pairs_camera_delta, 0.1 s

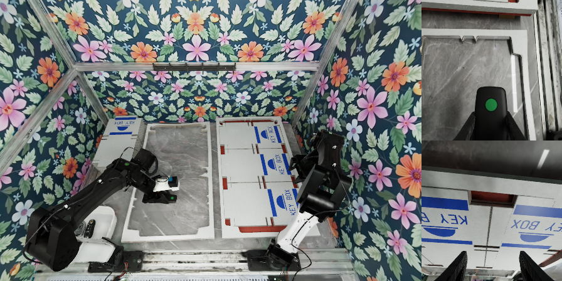R 368 154 875, -29 60 75, 11 80 -60, 61. L -176 232 793, 54 60 58, -2 71 -71, 33. Camera 916, 0 -62 -79

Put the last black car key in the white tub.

R: position x=+0 y=+0 z=+0 grip=-1 | L: position x=-42 y=+6 z=+0 rotation rx=-0.5 ry=-8.4 rz=-7.3 grip=-21
